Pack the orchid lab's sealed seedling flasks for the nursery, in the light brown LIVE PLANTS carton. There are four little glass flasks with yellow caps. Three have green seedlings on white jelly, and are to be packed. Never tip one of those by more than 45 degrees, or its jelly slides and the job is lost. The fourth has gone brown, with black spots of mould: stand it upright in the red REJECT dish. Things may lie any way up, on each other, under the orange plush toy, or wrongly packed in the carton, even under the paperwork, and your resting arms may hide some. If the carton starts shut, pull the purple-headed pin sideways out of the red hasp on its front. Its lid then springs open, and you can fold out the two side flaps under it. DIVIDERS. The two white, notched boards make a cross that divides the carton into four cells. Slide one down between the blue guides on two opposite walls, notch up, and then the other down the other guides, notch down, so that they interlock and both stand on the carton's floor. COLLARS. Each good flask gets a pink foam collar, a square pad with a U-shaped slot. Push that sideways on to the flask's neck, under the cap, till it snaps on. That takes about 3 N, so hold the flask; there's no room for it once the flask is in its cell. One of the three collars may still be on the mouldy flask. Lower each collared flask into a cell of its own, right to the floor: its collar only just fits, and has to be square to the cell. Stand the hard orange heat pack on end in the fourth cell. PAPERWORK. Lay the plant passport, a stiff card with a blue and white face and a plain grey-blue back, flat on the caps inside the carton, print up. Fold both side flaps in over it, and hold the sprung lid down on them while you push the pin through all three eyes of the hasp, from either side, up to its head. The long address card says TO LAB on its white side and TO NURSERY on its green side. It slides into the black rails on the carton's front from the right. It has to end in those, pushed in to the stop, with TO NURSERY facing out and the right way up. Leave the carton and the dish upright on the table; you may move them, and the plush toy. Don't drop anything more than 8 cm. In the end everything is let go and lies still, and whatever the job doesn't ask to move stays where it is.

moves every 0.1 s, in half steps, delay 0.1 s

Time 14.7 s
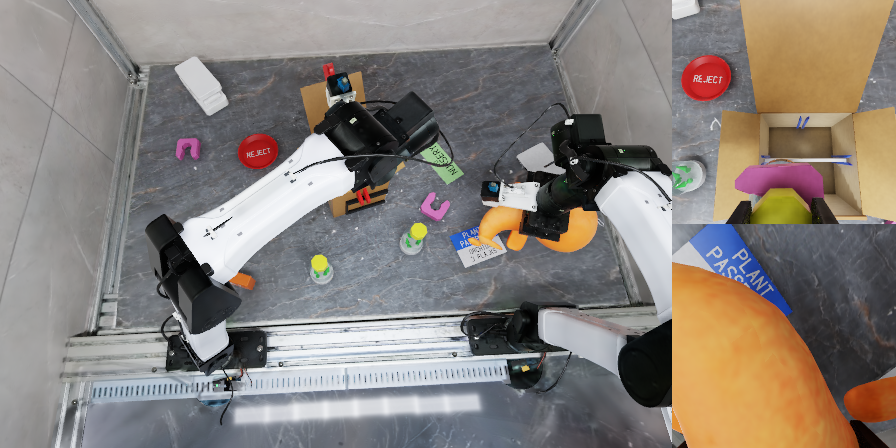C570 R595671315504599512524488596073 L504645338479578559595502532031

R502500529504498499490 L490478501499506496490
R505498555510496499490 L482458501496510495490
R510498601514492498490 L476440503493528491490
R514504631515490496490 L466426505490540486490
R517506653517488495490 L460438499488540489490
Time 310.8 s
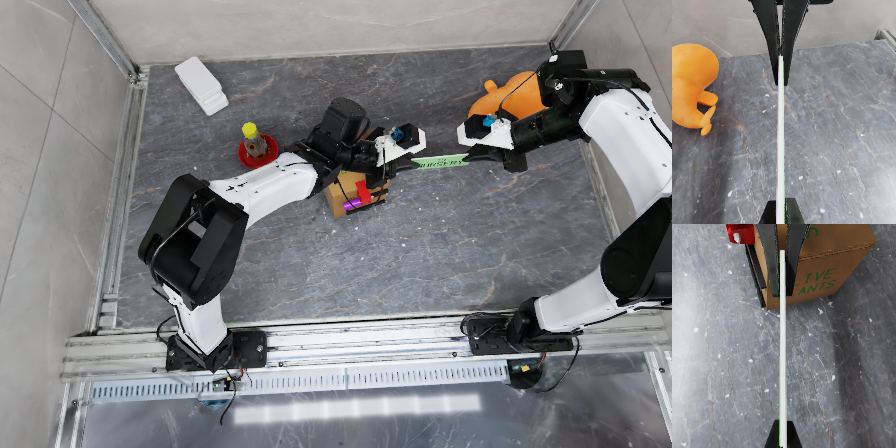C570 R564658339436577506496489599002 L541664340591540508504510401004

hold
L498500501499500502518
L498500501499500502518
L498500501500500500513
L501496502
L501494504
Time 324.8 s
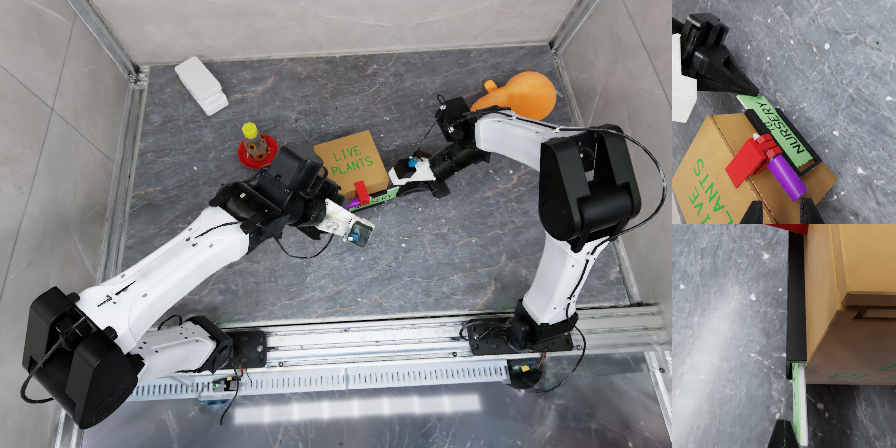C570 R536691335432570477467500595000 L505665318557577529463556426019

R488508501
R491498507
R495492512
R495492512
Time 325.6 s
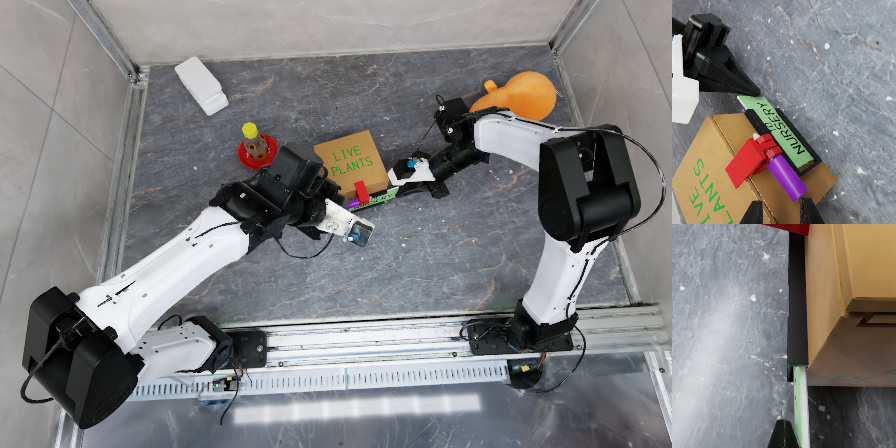C570 R536691335432570476467500595000 L505665318557577529463556426019

R493496510
R494498510
R494500510
R494502508
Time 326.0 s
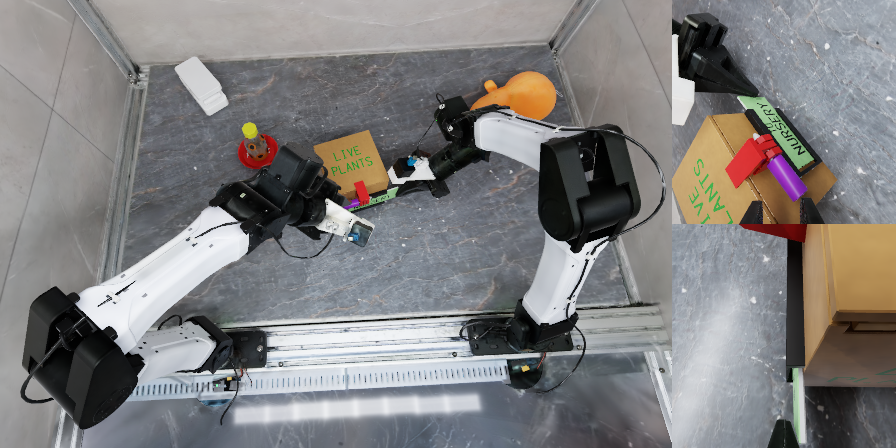C570 R536690335432570476467501595000 L505665318557577529463556426019

R494502508
R494502508505500505500
R494502508505500503500
R495502505
R496502507
R498502507
R498502507
R498500507
R498500507
R497502505
R497502505
R497502505
R498500507
R505500509
R512502511
R512502513
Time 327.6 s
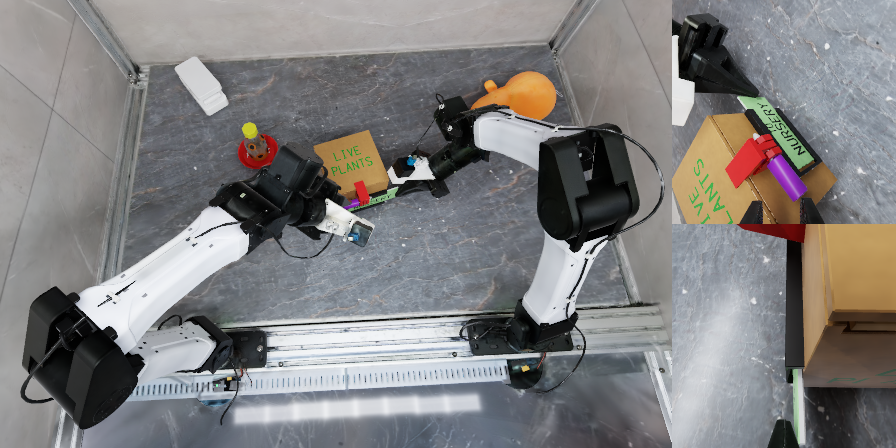C570 R536690335432569475467501594000 L505665318557577529463556426019

R517502516
R513500515
R508498514
R503494512
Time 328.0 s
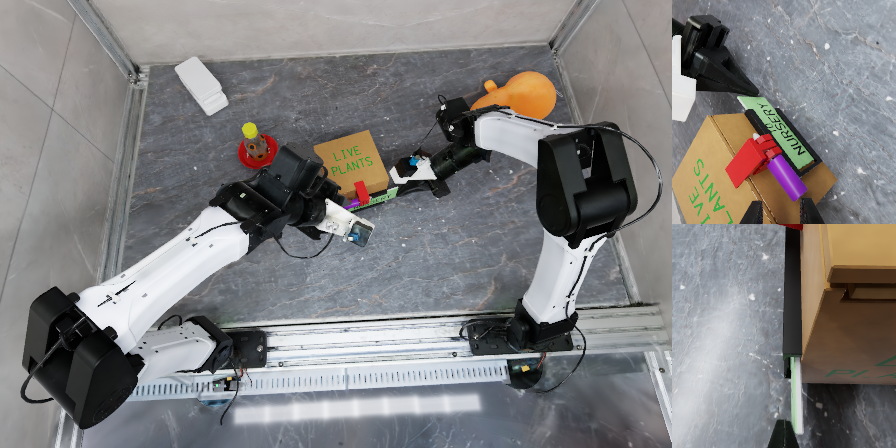C570 R537691336431568475467501594000 L505665318557577529463556426019

R505494509
R505494509
R505494509
R505494509
R505494509
R505494509
R504496505
R502496501
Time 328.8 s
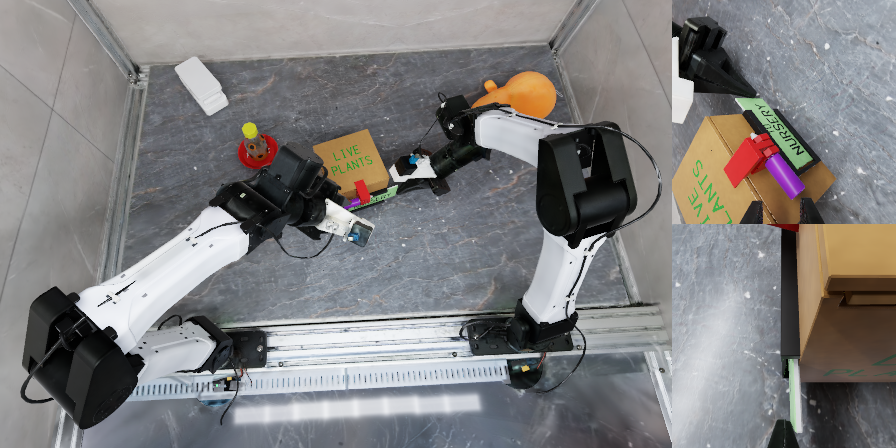C570 R537690337432569476467499594000 L505665318557577529463556426019

hold
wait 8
R501498504
R500498508
R500500508
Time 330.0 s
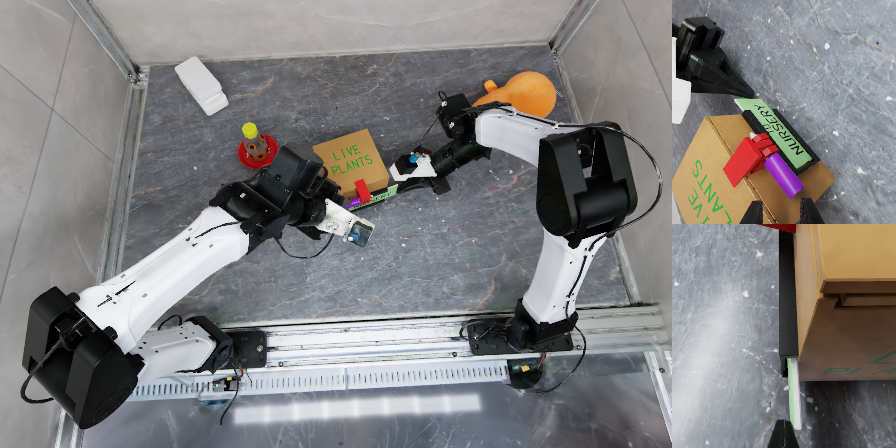C570 R537690338432569477467499595000 L505665318557577529463556426019

R499504502
R502516479489498499500
R505520465482498497500
R505520465482498497500
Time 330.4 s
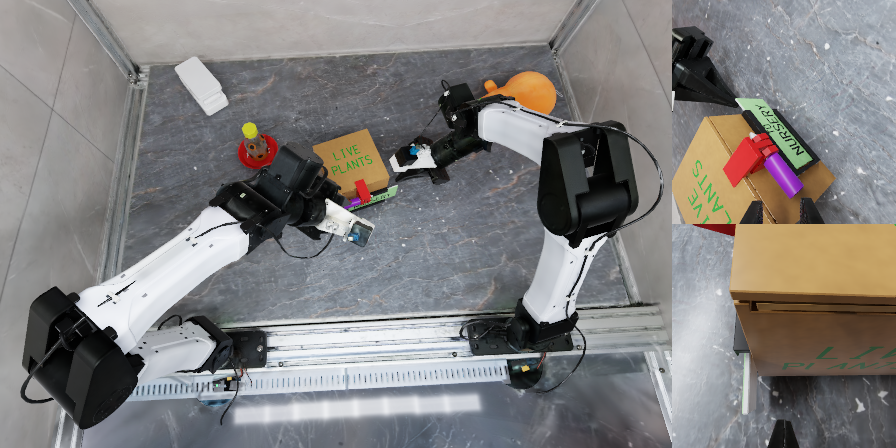C570 R536688343430569483468491594000 L505665318557577529463556426019

R505520465482498497500
R505520465482498497500
R503518468484498496500
R503512474489498497500
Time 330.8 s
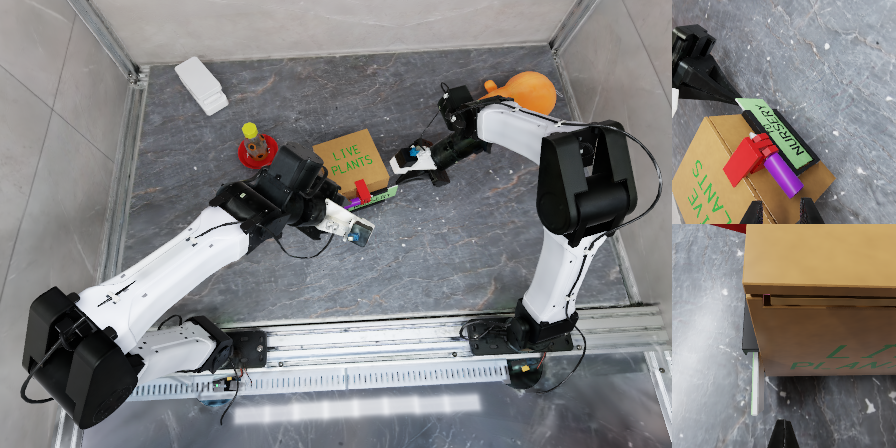C570 R537689340431569479468496595000 L505665318557577529463556426019

R500504485494498500500
R498500494
hold
hold
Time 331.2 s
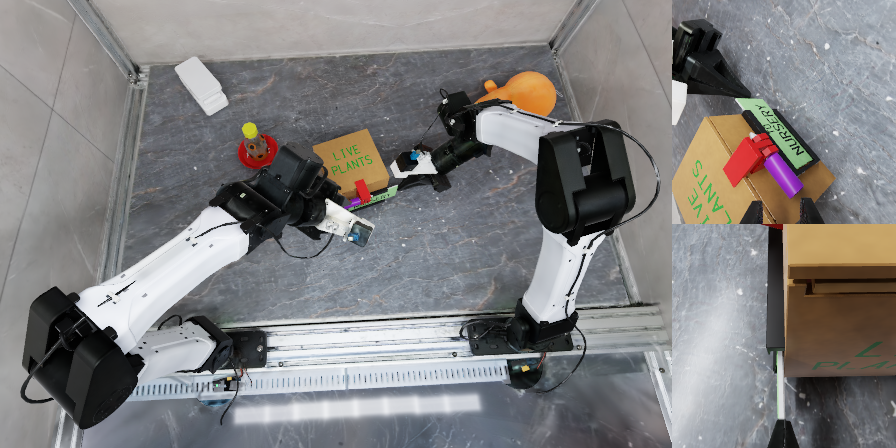C570 R537690339431569477467499595000 L505665318557577529463556426019

hold
R496500501
R494500500
R491500498
R486500496
R484500496
R485498498
R488496503
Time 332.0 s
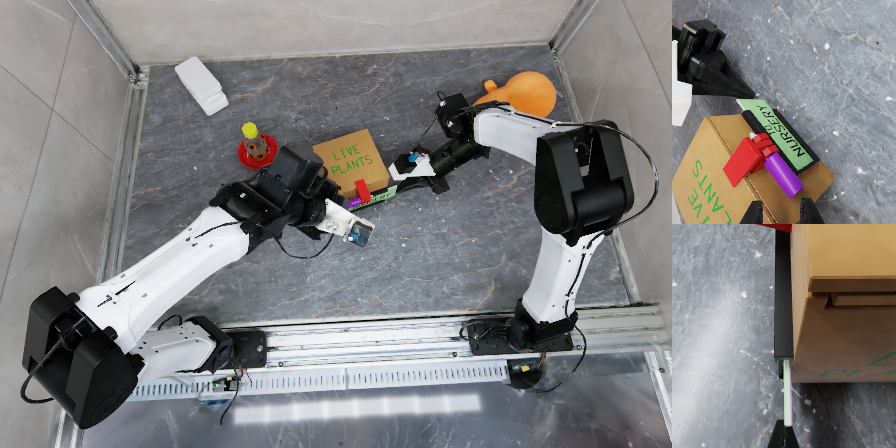C570 R536691338432569476467500594000 L505665318557577529463556426019

R490496503
R490494503
R490494503
R490494503
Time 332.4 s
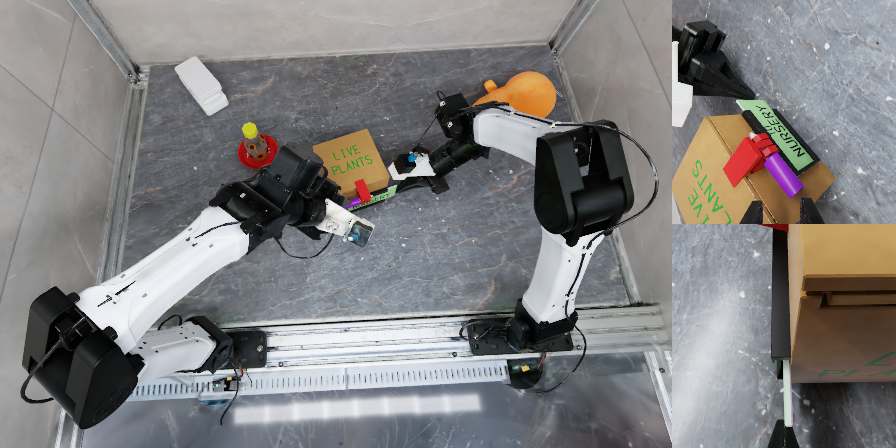C570 R536691338431569476467500595000 L505665318557577529463556426019

R490494503
R490494501
R492494502
R492494500
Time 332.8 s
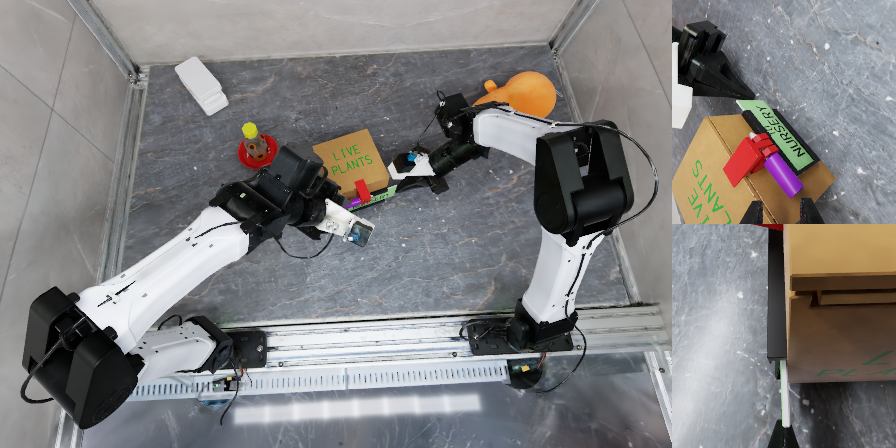C570 R536691338431569477468501595000 L505665318557577529463556426019

R492494500
R492494500
R494492500
R494492500
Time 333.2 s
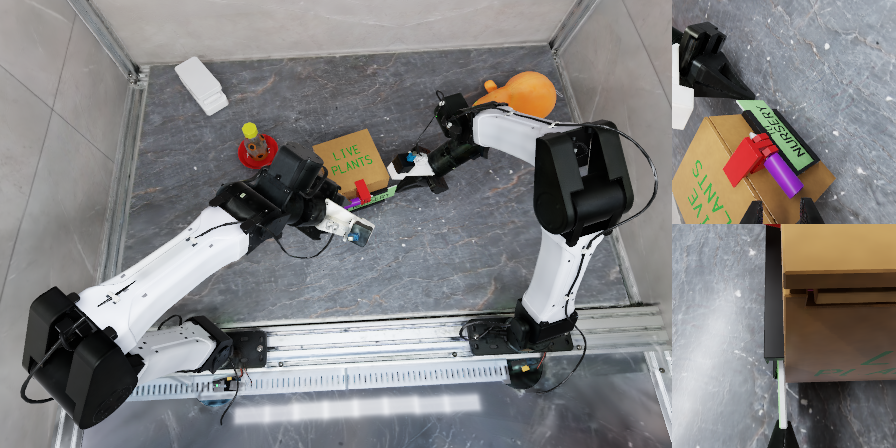C570 R536691338432570477468500595000 L505665318557577529463556426019

R494492500
R494492500
R494492500
R504492501
R516492504
R533488507498498501500
R548484509
R560448512496500499530
R565418511496502499530
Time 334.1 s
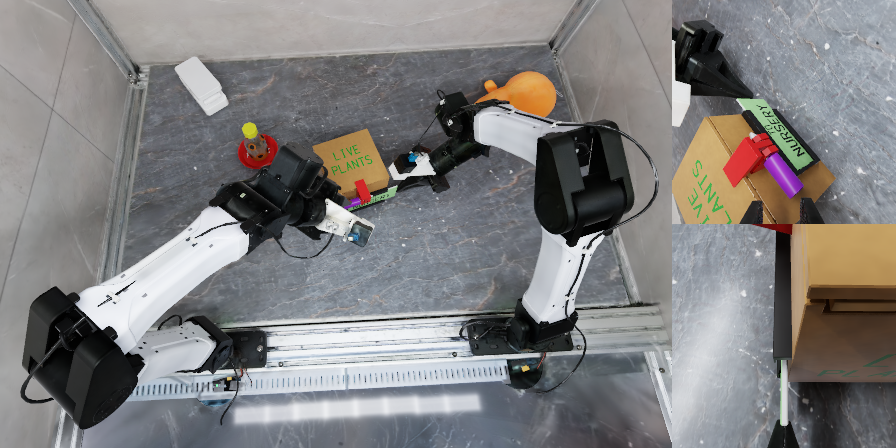C570 R538687339432569475465499594019 L505665318557577529463556426019

R566398514496504499520
R562386512
R549410505497504497500
R541440499495504497500
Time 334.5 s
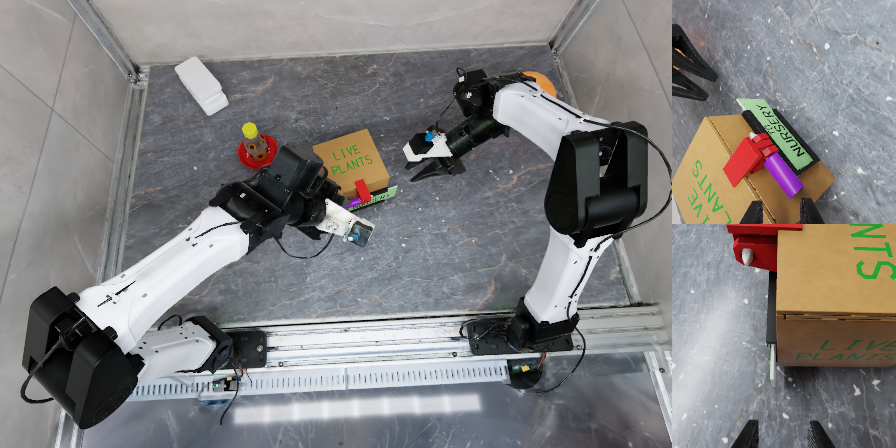C570 R542673342431568478465495594029 L505665318557577529463556426019

R537472492491504496500
R534488496493504496500
R534492503495506495500
R533494505496506495500
